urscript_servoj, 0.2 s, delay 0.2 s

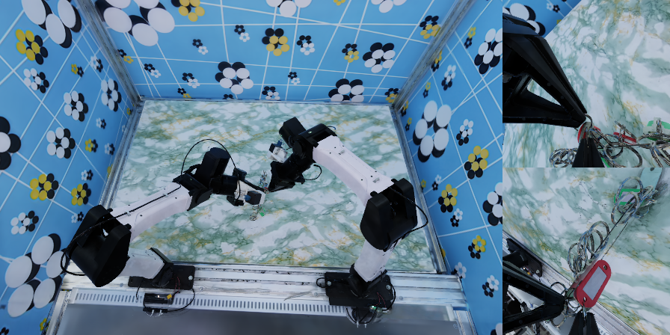R joints 34 104 90 -71 -33 18, 250 -30 157, -24 50 -83, 21 -81 -55, 3. L joints -34 79 45 -5 37 70, 244 9 155, 14 -85 -51, -78 22 -59, 1. Camera -115 12 918, 50 3 -87, 5 -100 -1
servoj([0.5907, 1.8177, 1.5784, -1.2383, -0.5843, 0.3161]) # right
rq_move(248) # right
servoj([-0.5982, 1.3875, 0.7889, -0.0880, 0.6536, 1.2288]) # left
rq_move(252) # left

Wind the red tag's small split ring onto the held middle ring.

servoj([0.6047, 1.7903, 1.5345, -1.2199, -0.5756, 0.3301]) # right
rq_move(255) # right
servoj([-0.6016, 1.3805, 0.7666, -0.0070, 0.6629, 1.0029]) # left
rq_move(255) # left
